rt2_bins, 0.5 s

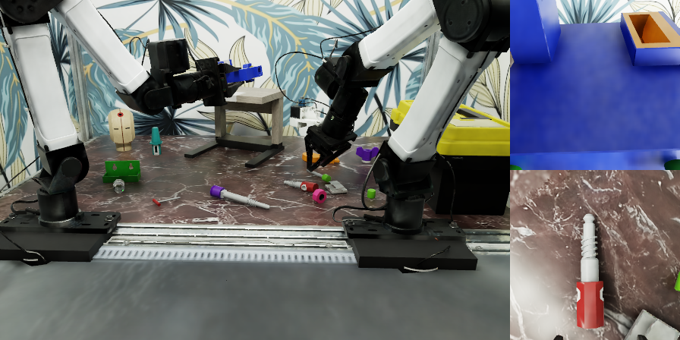R 213 -177 73, 30 30 -90, 73 -69 1, 41. L 297 6 254, 77 -63 9, 2 17 99, 26. Camera -658 -73 354, 95 4 -32, 4 -100 0

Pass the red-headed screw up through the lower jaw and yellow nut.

0 129 129 127 128 127 128 143 128 128 130 127 127 129 255
